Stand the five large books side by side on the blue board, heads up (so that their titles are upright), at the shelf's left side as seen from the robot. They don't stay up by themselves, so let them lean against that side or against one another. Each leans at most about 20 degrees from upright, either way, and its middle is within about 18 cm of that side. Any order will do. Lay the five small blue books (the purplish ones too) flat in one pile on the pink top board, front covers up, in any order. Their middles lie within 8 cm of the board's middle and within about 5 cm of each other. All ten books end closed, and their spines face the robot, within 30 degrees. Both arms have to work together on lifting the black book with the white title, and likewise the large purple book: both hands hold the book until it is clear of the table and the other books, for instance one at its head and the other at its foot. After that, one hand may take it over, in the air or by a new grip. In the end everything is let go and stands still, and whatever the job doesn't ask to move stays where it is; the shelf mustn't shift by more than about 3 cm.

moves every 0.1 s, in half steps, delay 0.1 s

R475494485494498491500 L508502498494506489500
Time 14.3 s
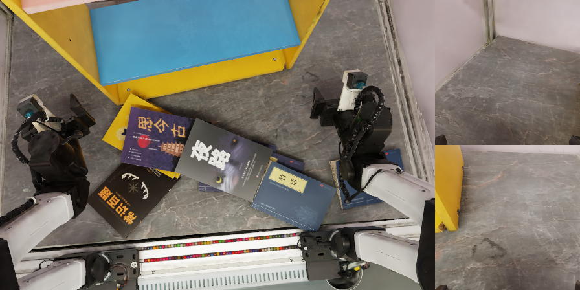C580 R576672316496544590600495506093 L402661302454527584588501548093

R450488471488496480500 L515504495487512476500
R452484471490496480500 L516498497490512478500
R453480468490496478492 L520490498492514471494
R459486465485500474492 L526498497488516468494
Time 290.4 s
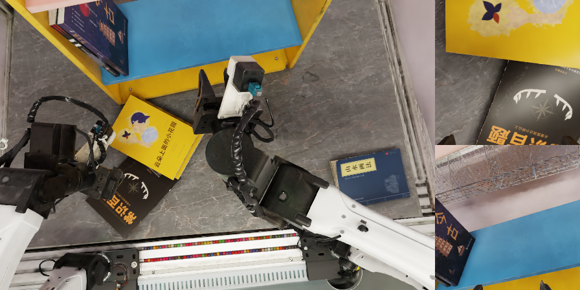C580 R500615299476518595595525519044 L435667263509598519593499463080

R506534476515482450500 L507514505
R506534476517482450506 L507514505501500504500
R506534476517482450500 L507514503
R506536476515482450506 L507514503501500504500
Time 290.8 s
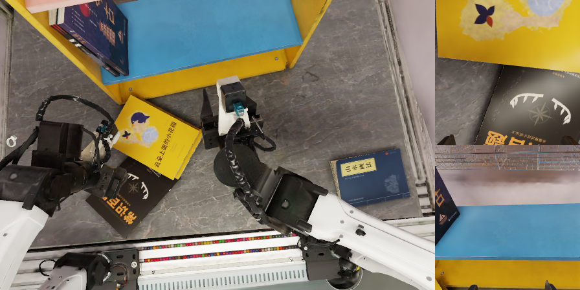C580 R503624295474521594596497527051 L437668264509598519592499461080

R506534476515482452500 L507514503498500502500
R505536475515482452506 L507516505
R507538474515482452500 L507516505498500502500
R508538476513482453500 L509516504
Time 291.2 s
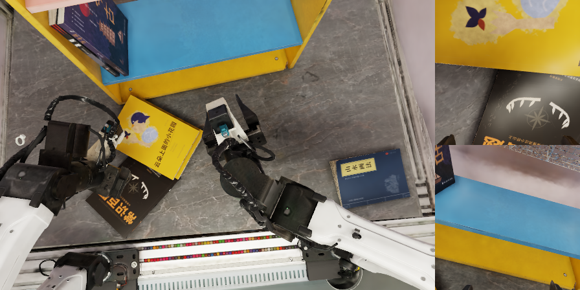C580 R505633291472524593589470534058 L439670264509598518592499460080

R510538476513484453500 L509514502501502504500
R510538476513484453500 L509514502
R512542475515482452500 L509516502
R516544479515484452500 L507516505498500502500
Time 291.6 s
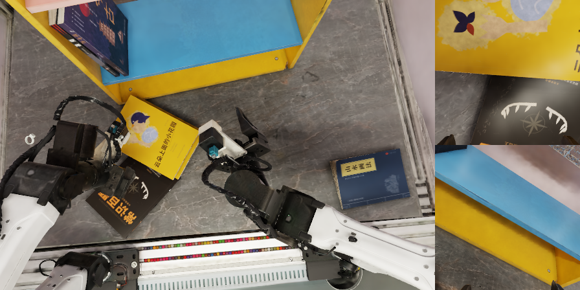C580 R507642286470527592574446540058 L441672264509598518591499458080

R518542478515484452500 L507516505
R516538479514484455500 L509516504500500502500
R516538479514486455500 L511516504
R520540478516486454500 L511516504500502502500
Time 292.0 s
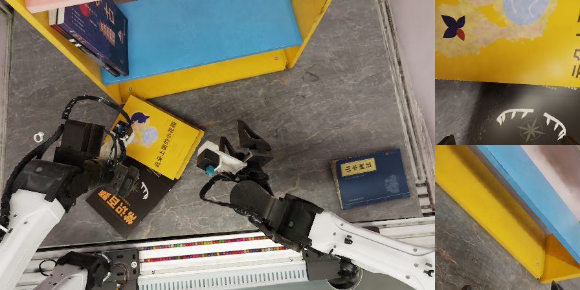C580 R510652282470531590553427543058 L443674265510598518590499457080

R522542479515486452500 L509518504
R524544479515486450500 L511518506
R525544481513486451500 L511516504501502504500
R525542481513486453500 L511516504
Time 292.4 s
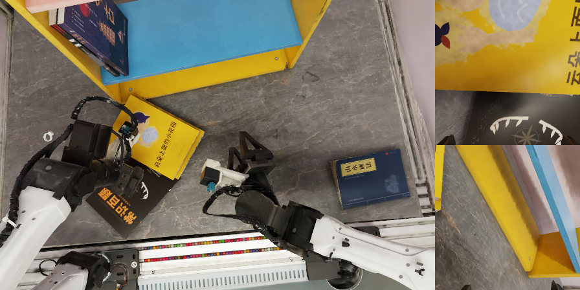C580 R513659278470533589532415543058 L445675265510598517590499456080

R525544483512488455500 L509516504
R524540485510490457500 L507516503500500502500
R522538486511490461500 L507516503
R522532488509492464500 L506514501
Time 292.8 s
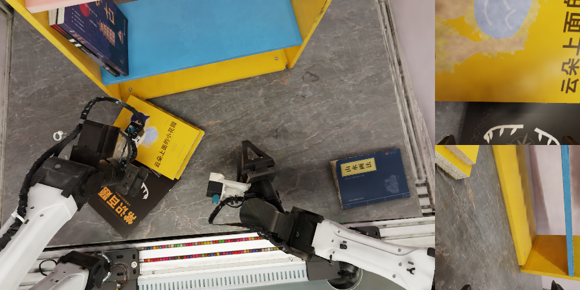C580 R517666275471536588506408540058 L447677266510598517589499454080

R522530490508492468500 L508512500500502502500
R515520495508496476500 L504510501
R510512498505498485500 L500516502
R506506501504500491500 L498520500
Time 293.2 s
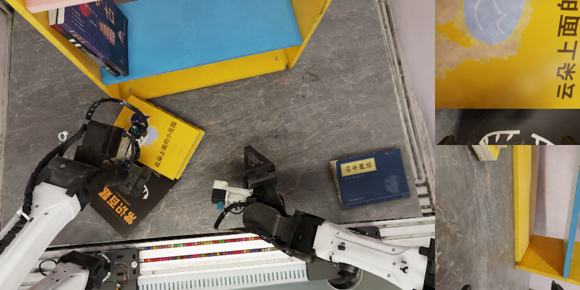C580 R520670273472538588492407537058 L448678266510598517588499453080

R505502503 L498524498
R505504503 L498524500
R505504503 L498522502
R504504501 L498522502
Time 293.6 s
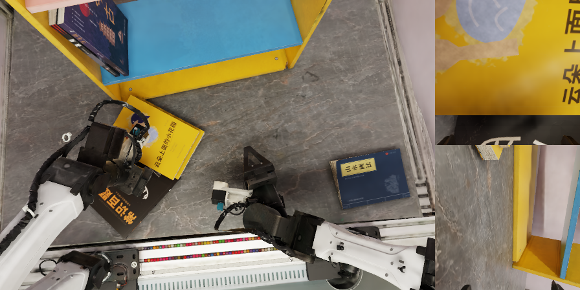C580 R520670273472537589491407536058 L448682265510598516588499453080

R504504501 L498516502
L498510502
L498506502
L498504500
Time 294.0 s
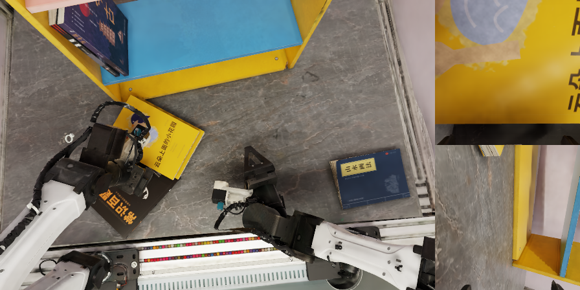C580 R520670273473537589490407536058 L448683266510598517588499453080

L498506498
L498506498
L498504498
L498504498
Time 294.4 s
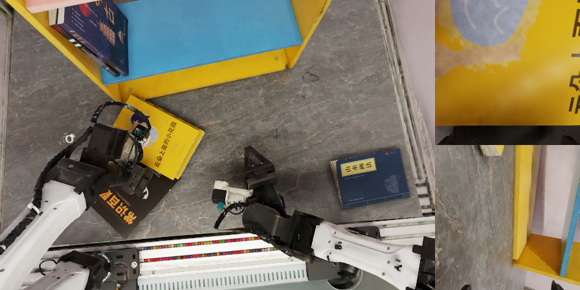C580 R520670273473537589491407536058 L448683266510598517588499453080

hold
hold
hold
hold
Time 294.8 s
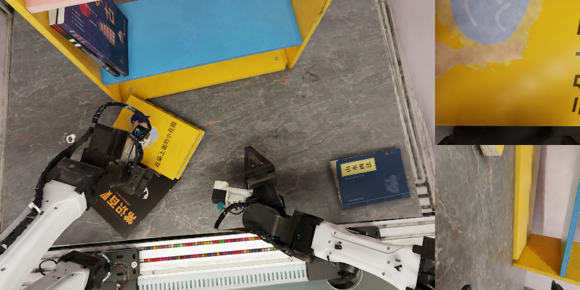C580 R520670273473537589491407536058 L448684266509598517588500453080

L500508498
L499516496
L503514506
L510508518
L517500525502494500500
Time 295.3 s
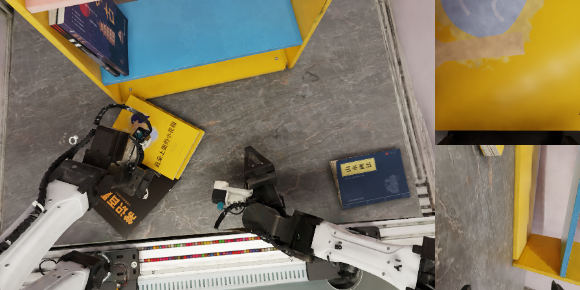C580 R520670273473537589490407536058 L447686265509598515588500453080

L526490528504490499500
L538488527506484497500
L544488526505480495500
L546488528503476495500
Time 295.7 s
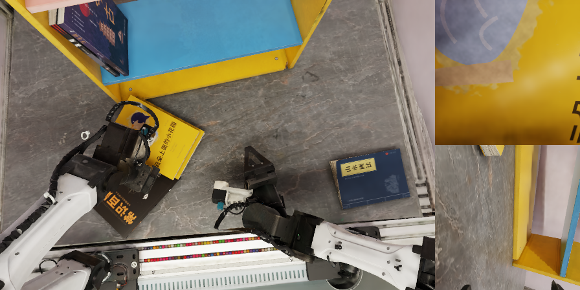C580 R520670273473537589490407536058 L452687267506599515590501457080

L547488530506472497500
L547486532506470497500
L545486534507470497500
L542486539507468497500
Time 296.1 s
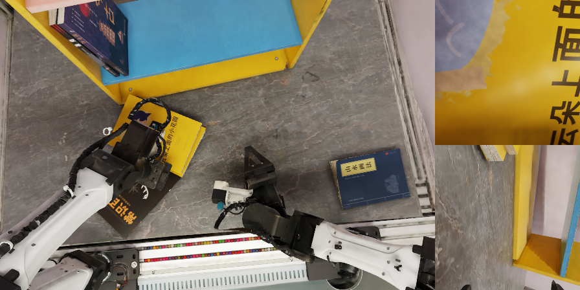C580 R520670273473537589490407536058 L459687268504599515594501467080

L543486541507468497500
L541486541507468497500
L540486539508468498500
L540484539508470498500
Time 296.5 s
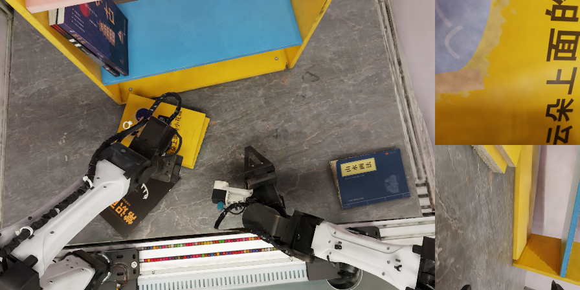C580 R520670273473537589490407536059 L465687271503599516598501479080

L540484539508470498500
L536492538506470499500
L531498535506472499500
L531502535506474499500
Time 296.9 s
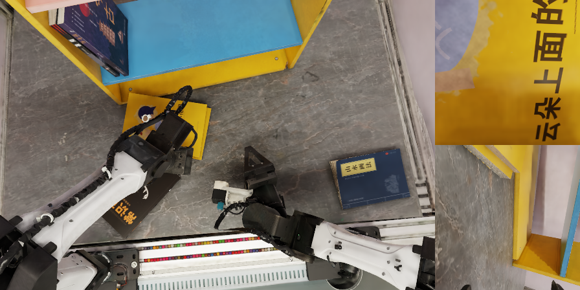C580 R520670273473537589490407536059 L470687274501599517599501490080

L533504534506474499500
L538502537506474499500
L539496541508472498500
L537488546508470498500
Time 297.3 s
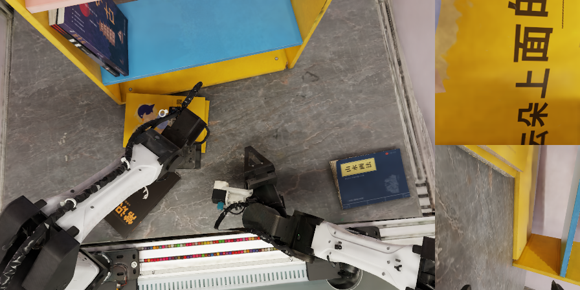C580 R520670273473537589491407536059 L476690277498599516600502502080

L533486544508470500500
L521488537506476501500
L514490532507480503500
L509490527505482503500
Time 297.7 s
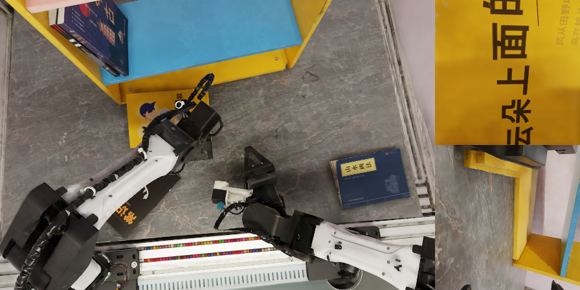C580 R520670273473537589491407536059 L481689281498599517599501511080

L510490529505484503500
L507492527505484503500
L503492524505488503500
L499492525507490503500
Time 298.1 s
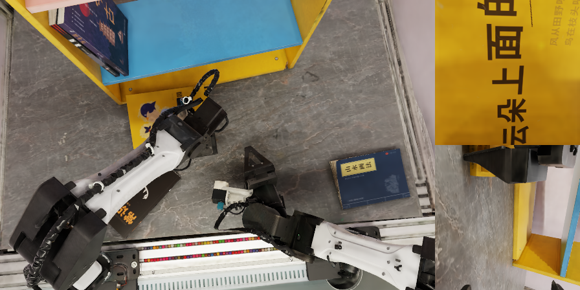C580 R520670273473537589491407536059 L484689283497599516598500518080

L493492526505494503500
L493492528505496505500
L492492530505496505500
L491492528507496503500
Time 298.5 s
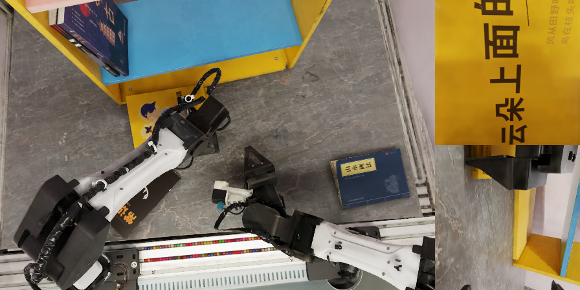C580 R520670273473537589491407536059 L485689284496599516598501519080

L490492524507496503500
L490492524507496503500
L490492524507496503500
L490492524507496503500
L490492524507498503500
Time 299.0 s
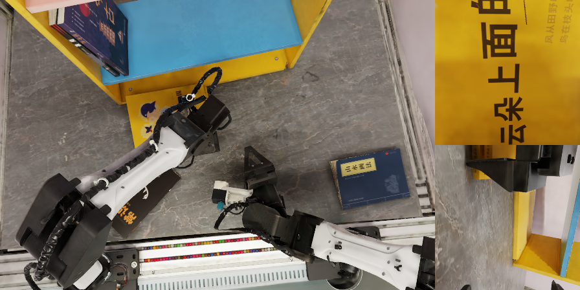C580 R520670273473537589491407536059 L485689284496599516598501520080

L490492522507498503500
L490494520507498503500
L489494518507498503500
L491496516507500503500
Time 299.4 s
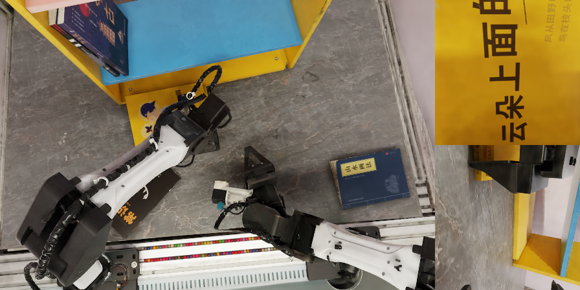C580 R520670273473537589491407536059 L485689285496599516598501521080

L491496516507500503500
L491496516507500503500
L491496516507500503500
L491496514507500503500
L491496514507500503500
L491496514507500503500
L491496514505500503500
L491496514507500503500
L491496514507500503500
L491496514507500503500
L494488499507500503500
L499480482505500503500
L501448471505500503500
L503418461505500503500
L486418460503518506500
L474434458499534506500
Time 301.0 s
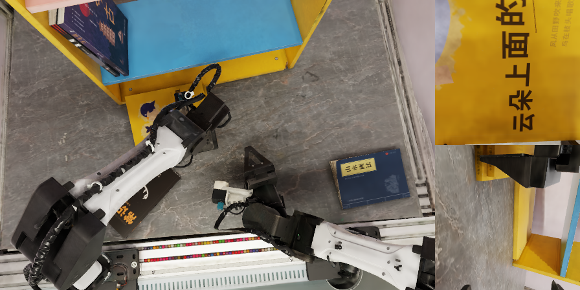C580 R520670273473537589491407536059 L483681286493597522598502522080

L460464453492550510500
L449488447485558515500
L445496448483560518500
L452492450485564515500
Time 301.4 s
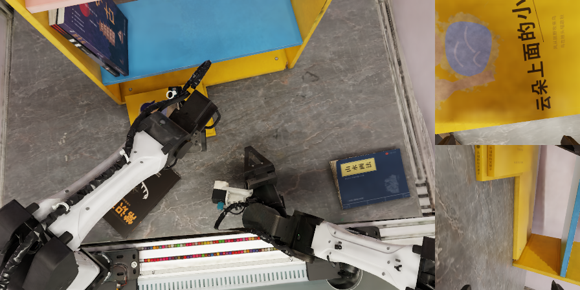C580 R520670273473537589491407536059 L474677286490596525599510502080

L456488453486566513500
L459486457486566511500
L460488461488566511505
L462490461488568511505
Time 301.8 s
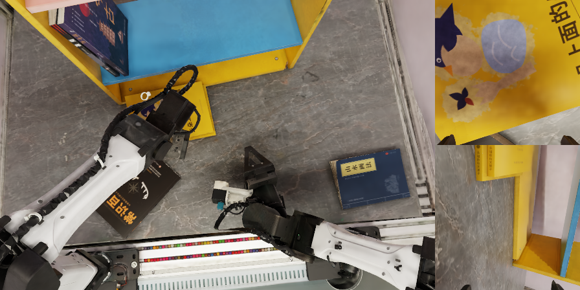C580 R520670273473537589491407536059 L465675285487596526596519479081

L466492460488568511505
L468492461488568511500
L470494463489568508500
L473494465489568508500
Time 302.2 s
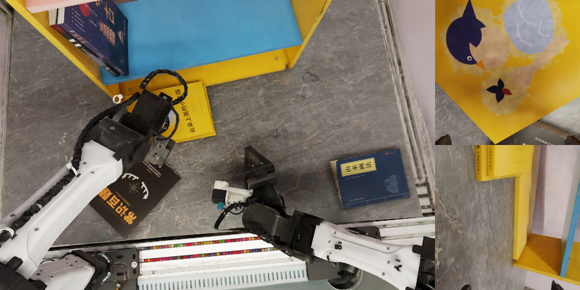C580 R520670273473537589491407536059 L455673284485595528585527454086

L475494464489568508500
L479494467489570508500
L483498467489570508500
L487498466489568506500
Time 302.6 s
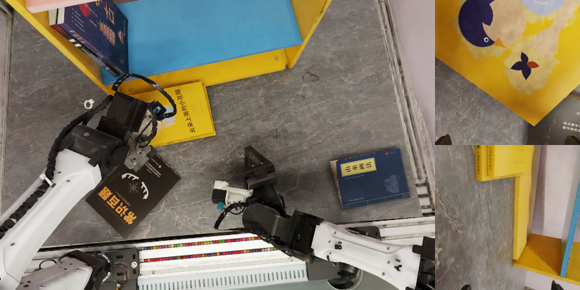C580 R520670273473537589491407536059 L444671283484594530564533430086

L504502469490552500500
L508502470491550498500
L513504471491546496500
L516504468491540494500
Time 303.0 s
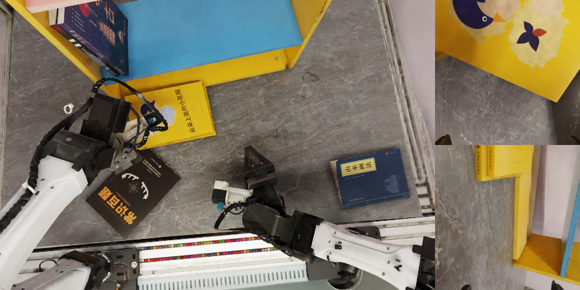C580 R520670273473537589491407536059 L439671283483593532545536419086

L523504471492538491500
L525504471492538489500
L524506469492536489500
L525506471492536489500
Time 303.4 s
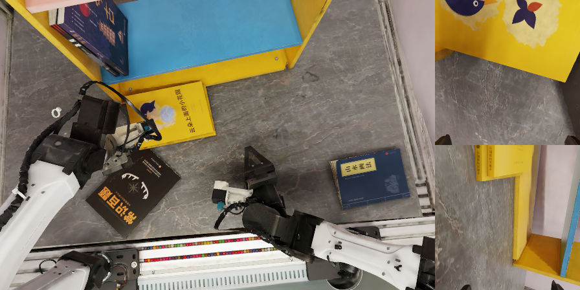C580 R520670273473537589491407536059 L435670283482593533533537413086

L527506472492538489500
L529508472491534487500
L535508473493526485500
L542508474493520483500
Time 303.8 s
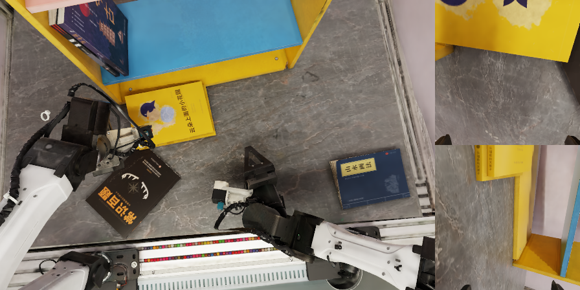C580 R520670273473537589491407536059 L433669282482592534523537410086

L544508473494516481500
L544510473494514481500
L544510473494512479500
L541508478494510481500
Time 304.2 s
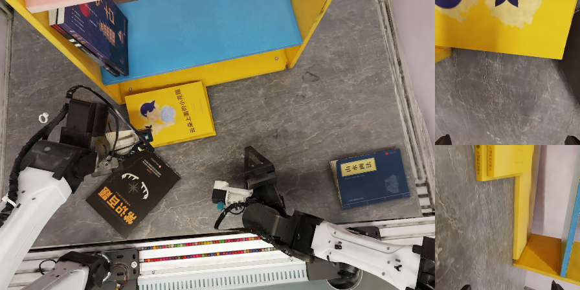C580 R520670273473537589491407536059 L434670281485593534520536409086

L534506485495508485500
L526506487494506489500
L517504491495504493500
L507502493
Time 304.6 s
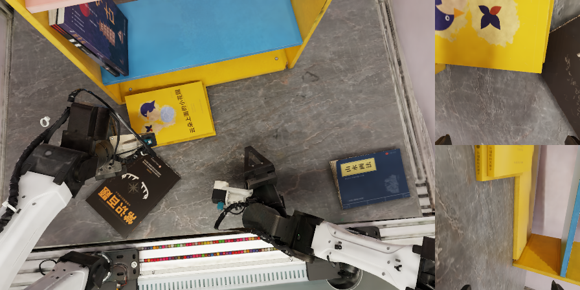C580 R520670273473537589491407536059 L437670280491594533519534408086

L501502496
hold
hold
hold
